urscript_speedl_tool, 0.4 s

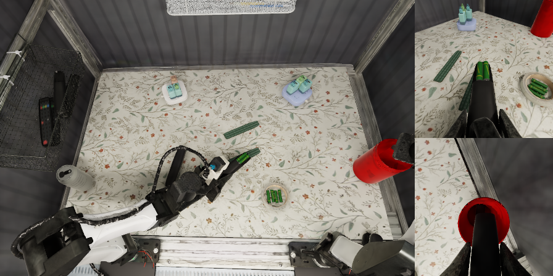R 499 640 248, 29 88 39, 91 -11 -41, 32. L 7 749 231, 71 42 57, 63 0 -78, 34. Camera 868, -6 90 43, 100 6 0

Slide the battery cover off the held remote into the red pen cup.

speedl(in_tool([-0.021, -0.004, 0.038, 0.00, 0.02, 0.00]), a=5) # right
rq_move(255) # right
speedl(in_tool([0.000, 0.000, 0.000, 0.00, 0.00, 0.00]), a=5) # left
rq_move(255) # left
